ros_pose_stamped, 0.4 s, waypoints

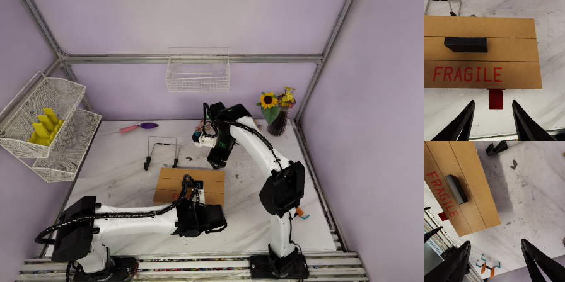R 335 -100 210, 6 14 -99, 93 -37 0, 80. L 172 -25 116, 57 -5 -82, -8 -100 1, 57. Camera -125 -61 881, 63 -2 -77, -2 -100 0
right_pose: {position: {x: 0.3354, y: -0.1003, z: 0.2103}, orientation: {x: -0.826, y: -0.559, z: -0.063, w: 0.042}}
right_gripper: {position: 0.0800}
left_pose: {position: {x: 0.1716, y: -0.0250, z: 0.1164}, orientation: {x: 0.952, y: -0.039, z: 0.302, w: 0.016}}
left_gripper: {position: 0.0567}

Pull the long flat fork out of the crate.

right_gripper: {position: 0.0795}
left_pose: {position: {x: 0.1697, y: -0.0327, z: 0.0791}, orientation: {x: 0.951, y: -0.041, z: 0.305, w: 0.024}}
left_gripper: {position: 0.0481}
